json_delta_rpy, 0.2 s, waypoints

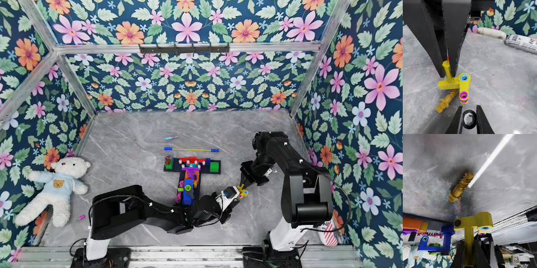R 235 -224 105, -24 42 -87, -87 -50 0, 11. L 184 -188 84, 45 -83 -34, -88 -48 1, 17. Camera -119 -67 883, 62 1 -78, 0 -100 -1

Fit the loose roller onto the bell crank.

{"right": {"position": {"x": -0.1, "y": 0.0, "z": 0.0}, "rotation": {"roll": 0.0, "pitch": -0.1, "yaw": 0.0}, "grip": 0.00}, "left": {"position": {"x": 6.7, "y": 0.8, "z": 0.1}, "rotation": {"roll": 0.4, "pitch": -0.3, "yaw": 0.9}, "grip": 0.02}}
